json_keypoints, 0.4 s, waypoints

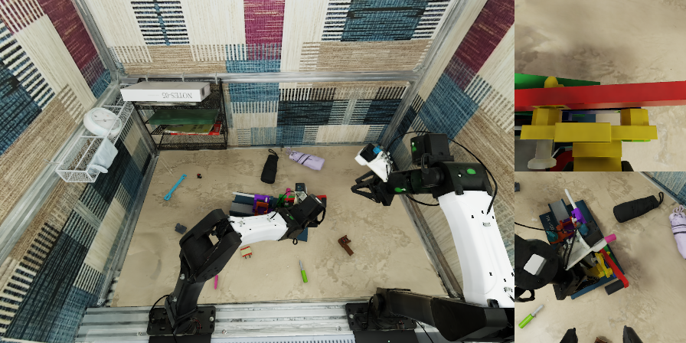R 271 -213 327, 44 59 -68, 79 -61 -2, 32. L 323 -113 88, 61 -37 -70, -20 -93 32, 27. Camera -109 69 863, 63 0 -78, -2 -100 -1
{"right": {"points": [218.9, -283.9, 408.3, 251.0, -197.5, 327.1, 292.0, -229.4, 326.0]}, "left": {"points": [249.7, -68.2, 171.6, 318.1, -134.6, 95.0, 327.6, -91.2, 80.2]}}

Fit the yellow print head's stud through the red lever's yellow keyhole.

{"right": {"points": [218.9, -283.9, 408.2, 250.7, -197.3, 327.1, 292.0, -229.4, 326.0]}, "left": {"points": [243.8, -79.6, 170.1, 316.7, -128.5, 85.8, 325.0, -88.8, 79.9]}}
